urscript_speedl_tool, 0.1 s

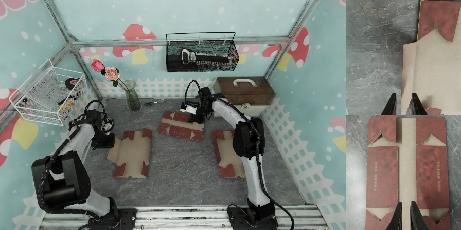R 103 721 534, -51 85 11, 25 2 97, 10. L -333 712 361, 1 99 16, 100 -1 2, 19. Camera 797, 0 78 62, 100 0 0

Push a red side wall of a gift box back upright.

speedl(in_tool([0.000, 0.000, 0.000, 0.00, 0.00, 0.00]), a=5) # right
rq_move(229) # right
speedl(in_tool([-0.061, 0.013, -0.049, 0.07, -0.11, -0.02]), a=5) # left
rq_move(202) # left
